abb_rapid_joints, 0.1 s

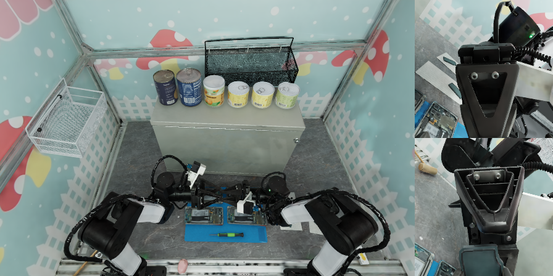R joints 31 100 28 74 -60 -44, 235 2 169, -1 100 0, 70 1 71, 26. L joints -26 95 27 67 65 -39, 243 26 175, 1 -100 0, -75 -1 66, 77. Camera -91 35 908, 62 3 -78, 2 -100 -3
T_ROB_R: MoveAbsJ [30.7,100.0,28.1,73.5,-60.1,-43.7], vmax, fine, tool0;
T_ROB_R: g_MoveTo 26.4;
T_ROB_L: MoveAbsJ [-26.1,95.1,27.0,67.2,65.1,-39.5], vmax, fine, tool0;
T_ROB_L: g_MoveTo 77.5;

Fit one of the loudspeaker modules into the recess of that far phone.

T_ROB_R: g_MoveTo 22.2;
T_ROB_L: MoveAbsJ [-26.1,95.3,27.0,67.6,65.1,-39.5], vmax, fine, tool0;
T_ROB_L: g_MoveTo 72.8;
